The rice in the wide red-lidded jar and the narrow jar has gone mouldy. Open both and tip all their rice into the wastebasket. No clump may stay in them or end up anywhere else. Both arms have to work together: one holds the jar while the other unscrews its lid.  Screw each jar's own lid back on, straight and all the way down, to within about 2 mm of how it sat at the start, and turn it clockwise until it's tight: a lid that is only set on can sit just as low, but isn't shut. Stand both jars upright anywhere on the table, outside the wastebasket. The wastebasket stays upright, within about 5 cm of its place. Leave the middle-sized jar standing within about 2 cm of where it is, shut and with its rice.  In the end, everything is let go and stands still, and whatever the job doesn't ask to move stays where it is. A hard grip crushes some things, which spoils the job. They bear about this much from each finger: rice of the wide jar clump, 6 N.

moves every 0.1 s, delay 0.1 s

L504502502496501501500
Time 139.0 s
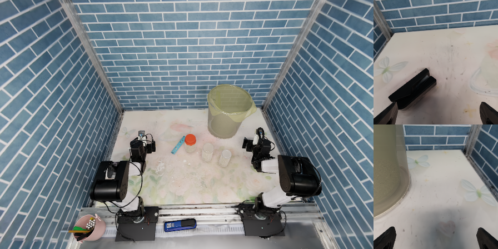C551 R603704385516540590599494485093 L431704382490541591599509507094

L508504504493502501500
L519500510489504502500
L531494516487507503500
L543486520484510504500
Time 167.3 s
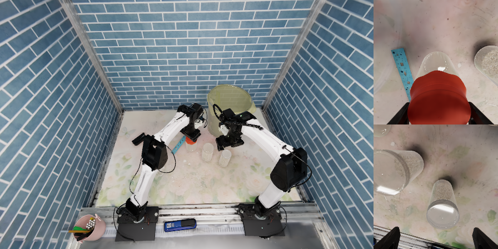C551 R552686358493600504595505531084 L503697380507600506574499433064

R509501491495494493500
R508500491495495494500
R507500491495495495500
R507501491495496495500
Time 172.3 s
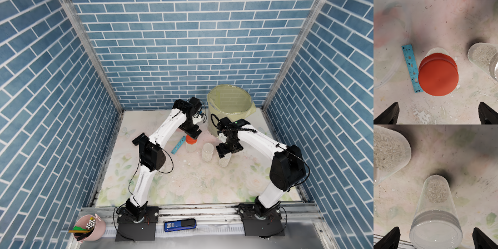C551 R555698354501600499593500537084 L502685379510599510575499433091

hold
L501498500
hold
R500500500500500500460
R500500500500500500460
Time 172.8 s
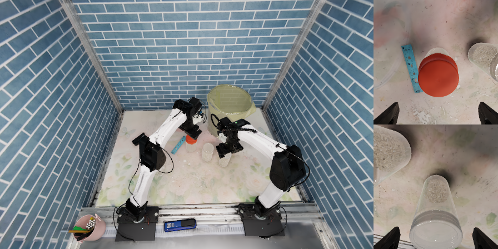C551 R555698354501600499593500537075 L502684379510599510575499433091

R500500500500500500460
R500500500500500500460
R500500500500500500460
R500500500500500500460
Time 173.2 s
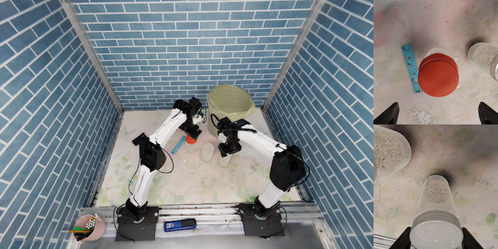C551 R555698354501600499593500537056 L502684379510599510575499433091

L503499502502498498500
L505500504503496495500
L507498506505492489500
L509490506508488484500
R500494498 L510476506513484477500
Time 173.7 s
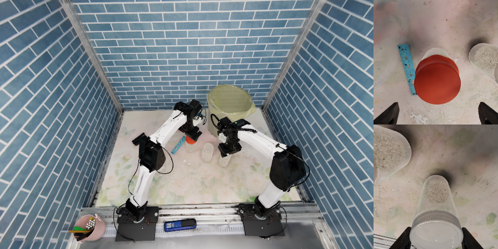C551 R555698354501600499593500537056 L502689378511599509577497436091

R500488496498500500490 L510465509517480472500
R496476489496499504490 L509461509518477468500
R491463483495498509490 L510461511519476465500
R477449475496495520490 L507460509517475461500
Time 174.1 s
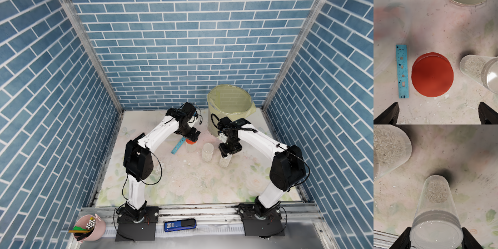C551 R555696353500600497593501537056 L502685375527594522586487450091

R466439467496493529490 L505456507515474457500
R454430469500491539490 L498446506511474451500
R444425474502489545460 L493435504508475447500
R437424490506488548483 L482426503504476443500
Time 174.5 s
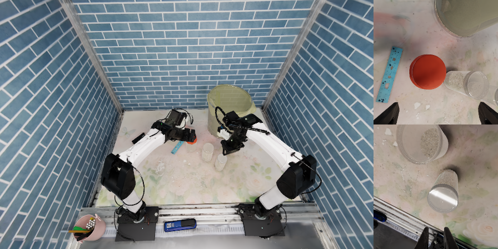C551 R547679346474597497587525542013 L499679372549578540587460471091

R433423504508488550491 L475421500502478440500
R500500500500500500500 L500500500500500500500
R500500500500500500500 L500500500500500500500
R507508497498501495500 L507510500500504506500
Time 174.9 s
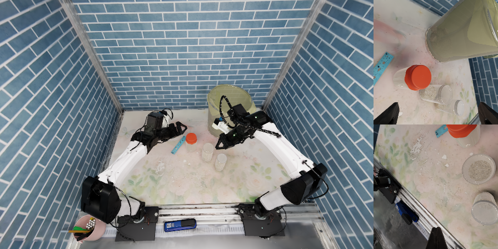C551 R537667344450587497575545548000 L495668372563559550574434485091

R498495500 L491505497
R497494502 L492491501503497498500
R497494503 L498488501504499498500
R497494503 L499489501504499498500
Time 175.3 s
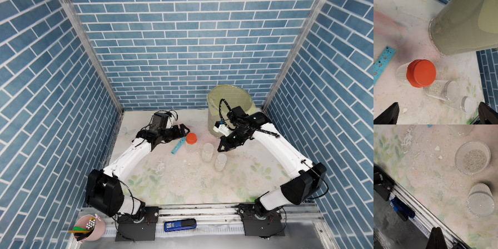C551 R537667344451587496576545547000 L492672371562562548575435488091

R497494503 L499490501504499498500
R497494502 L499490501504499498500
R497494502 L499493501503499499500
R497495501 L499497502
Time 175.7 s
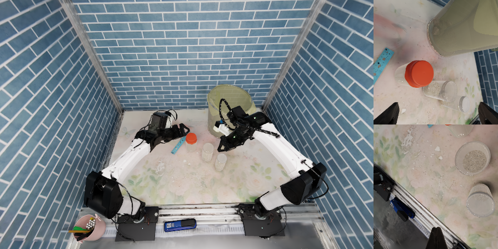C551 R537667344450587497575545548000 L492669371562560550574434487091

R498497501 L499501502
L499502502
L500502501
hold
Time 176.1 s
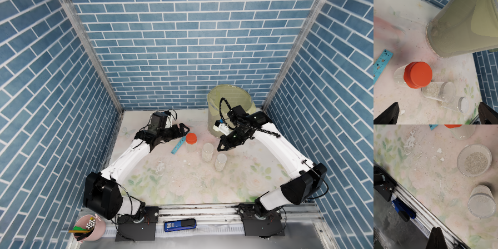C551 R537666344449586497575546548000 L492669371563559551574434487091

hold
R507506503501503493540
R514513506501505486540
R524525511501509474540
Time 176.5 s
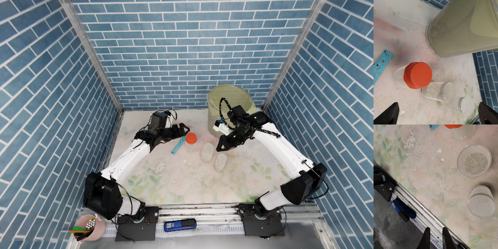C551 R537666345451587498576544548039 L492669371562559551574434486091

R531537515500513464540
R529547515498513461537
R527551513497513461518
R521542508497510469500
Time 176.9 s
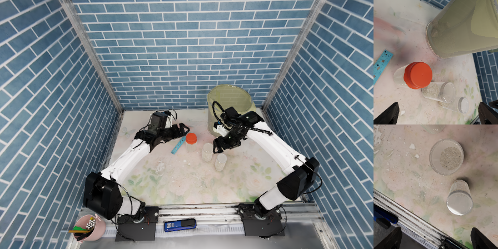C551 R541676349478598502588519543082 L492669371562559551574434487091

R517535503497508476500
R515524499498506484500
R514517498498505488500
R512513498498504491500
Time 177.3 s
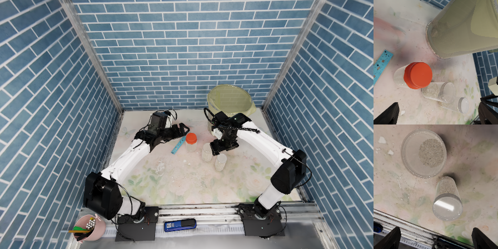C551 R543682350491600502591508540082 L492669371562559551574434487091

R510511499499503492500
R509511498498503493500
R509511498498502493500
R507509498498502494500
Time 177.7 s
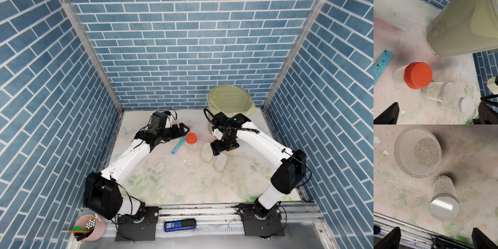C551 R544683350494600502592505538082 L492669371562559551574434487091

R505507498498501496500
R503504498499501497500
R502501498
R501500498
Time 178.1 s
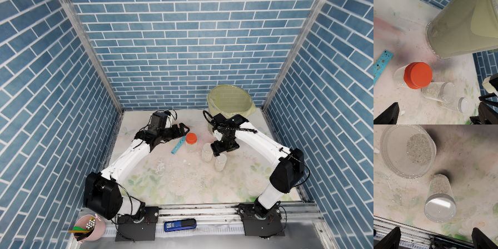C551 R545685350498600502593501537082 L492669371562559551574434487091

hold
hold
hold
hold
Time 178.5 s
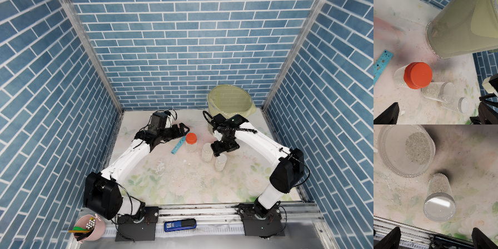C551 R546685349499600501593501537082 L492669371562559551574434487091

R500510500
R501520500
R503530499
R502533500501499501500
R500523503503499502500
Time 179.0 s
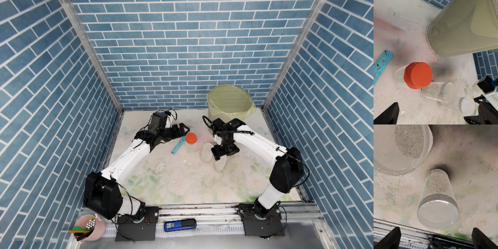C551 R548693346502600496593499537082 L492669371562559551574434487091

R498512506504499503500
R496502509505500504500
R497498508505500504500
R497496506504500503500
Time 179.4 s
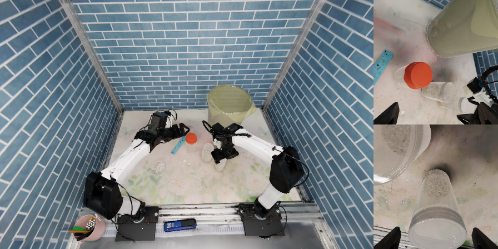C551 R548699346503600496593499537082 L492669371562559551574434487091

R498496505503499503500
R498495505503499503500
R498495505503499503500
R498495504503499503500
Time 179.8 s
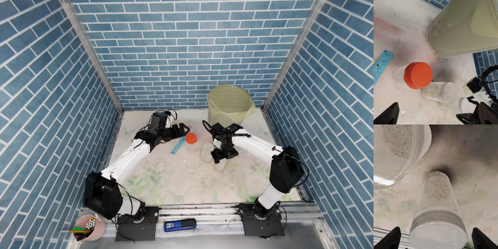C551 R548700346502600496593499537082 L492669371562559551574434487091

R499495503502499502500
R499496501
R499498500
hold
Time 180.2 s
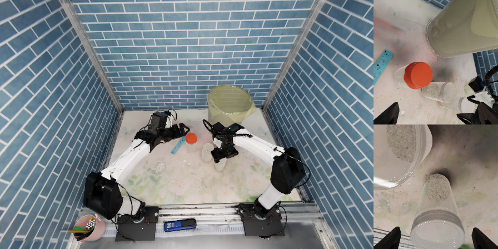C551 R547699347501600499593500538082 L492669371562559551574434487091

hold
R500498502500500500493
R499496503500500500493
R499496503500501500460
R499496503500501500460
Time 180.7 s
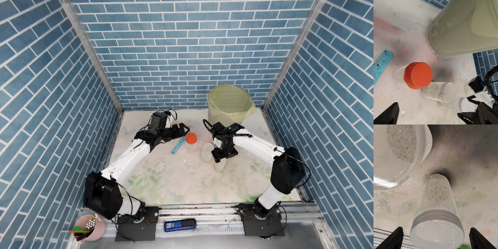C551 R547698348500600499593500538068 L492669371562559551574434487091

R500498501500501500460
R500499501500501500460
R500499500499500500460
R500499501500500500460
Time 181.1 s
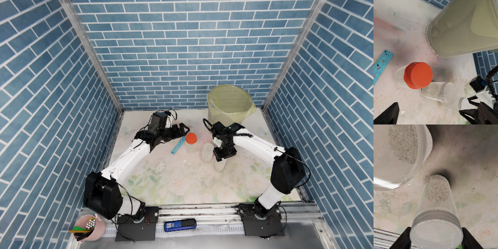C551 R547698348500600499593500538056 L492669371562559551574434487091

R501493499499500499490 L502497499500499493500
R501488497498500499490 L504494499500497487500
R499477492497500502490 L505487494500494477500
R497471487495501504490 L506473490502491467500
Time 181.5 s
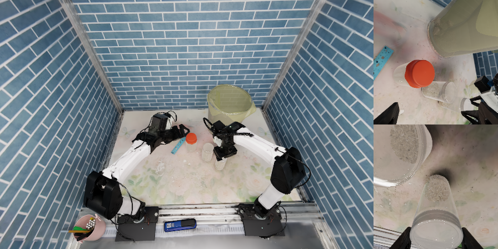C551 R547696348500600499593500538056 L493673370563559550572431491091

R488459479495500512490 L504458484505489459500
R480449474495500519490 L503449482507489454500
R470439474498499529490 L501446482507489452500
R463433477501497535490 L500445481507490451500
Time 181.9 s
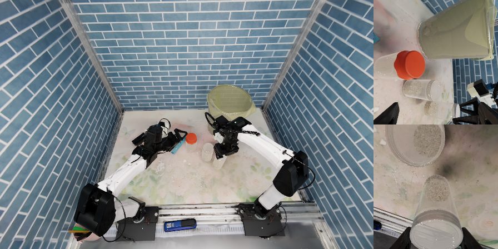C551 R543681344485599498591515538056 L492672363572535560542409502091

R461431490504495540490 L498445480507491451500
R461429502507493543490 L495443478507492450500
R466427519511491545490 L491443478507492450500
R468425528515488545490 L486444477507491449500
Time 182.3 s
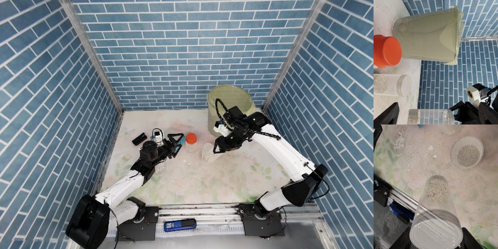C551 R536663342454589502582541540056 L492667357575508566507400505091

R464428535517486544490 L486449477506493454500
R459433537518484542490 L485454477505495458500
R452454531513482535490 L487460483505496468500
R449471525509482529490 L490467486505498476500
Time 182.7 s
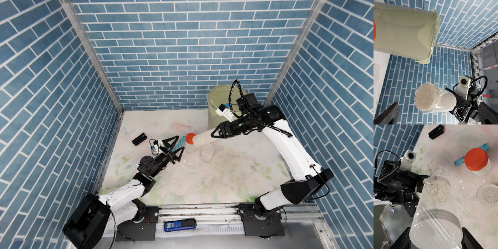C551 R528642353422562507555564554056 L491661350568480571467406505091

R456485514505485521490 L492473492505498484500
R464490505504487515490 L494479495505499490500
R474491499503491511490 L495484497504499494500
R483493500501494508490 L497488497503500496500
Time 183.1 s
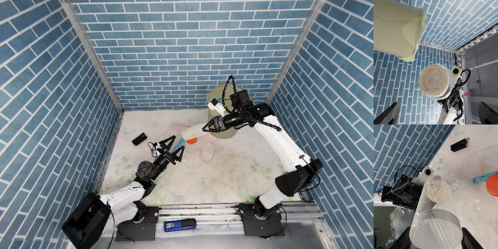C551 R519640356414551501541568561056 L490657348564472571457410503091

R488496502500496507490 L498490497503500497500
R490498502500496506490 L498490497503500497500
R490498502500496505490 L498491497503500497500
R491499502499496505490 L498493498
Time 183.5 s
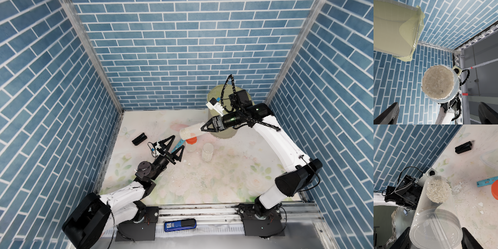C551 R518639356413549500539568562056 L490656348564470571456410502091

R492500502499497504490 L499495498
R494500501500498503490 L500497499
R496500500
R498499499
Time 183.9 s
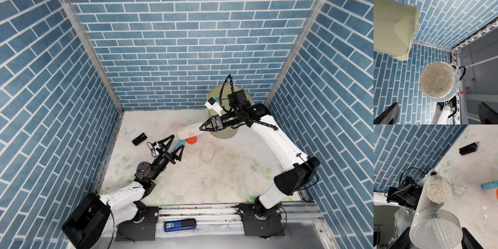C551 R516639357411546498535570562056 L490654348563468571454411500091

hold
hold
hold
hold
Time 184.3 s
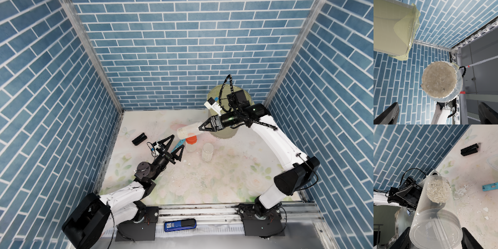C551 R515639357411545497534570563056 L490654348563468571454411500091

L503496504
L506491509
L511487516
L516484523500499500500
L517488525
L517492524
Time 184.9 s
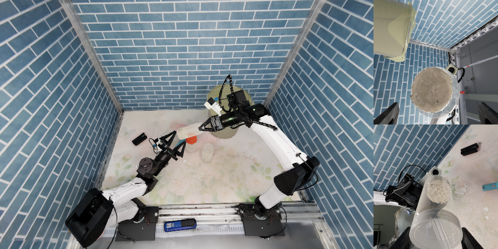C551 R515639357411545497534570563056 L493650352563467570454411500091

L513494518499499501478
L510496514500500501478
L505496508500500501488
L504498506
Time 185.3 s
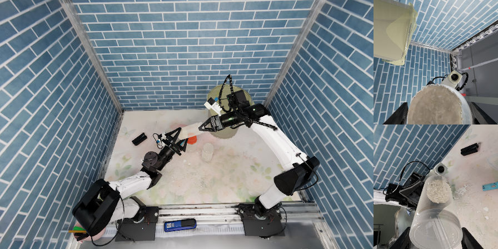C551 R515639357411545497534570563056 L496650357563468571454411501070

L502497504
L502497504
L502498504
L502498504
L502498504
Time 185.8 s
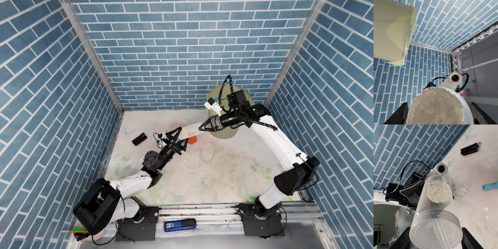C551 R515639356411545497534570563056 L497649357563468571454411501070

L502501503
L502503502
L501503501
hold
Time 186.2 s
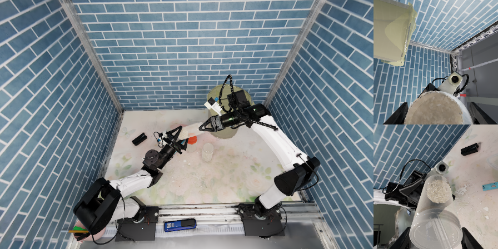C551 R515639356411545497534570563056 L497649358563469571455411501070

hold
hold
hold
L500500500501500500460
L500500500501500500460
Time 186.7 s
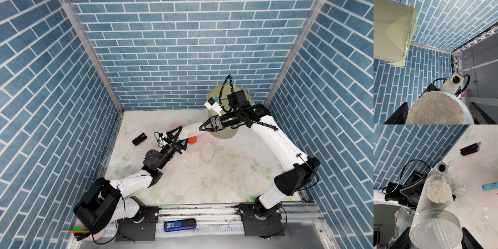C551 R515639356411546498534570563056 L497649358563469571455411501055

L500499500501500500460
L500499500501500500460
L500499499501500500460
R500500500511494500490
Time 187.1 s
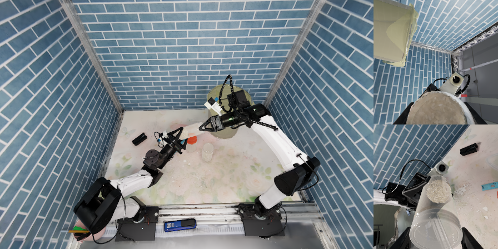C551 R515639356411546498534570563056 L497649358563469571455411501054

R500500500522488500490
R500500500541478500490
R500500500556471500490
R500500500567465500490
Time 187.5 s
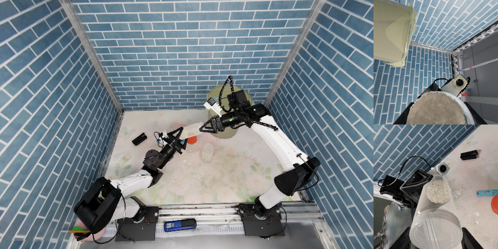C551 R516639356411546498524550583056 L497649358563469571456410500054

R500499500573462500490
R501499499572463500490
R501499498568464500490
R503497497553471500490
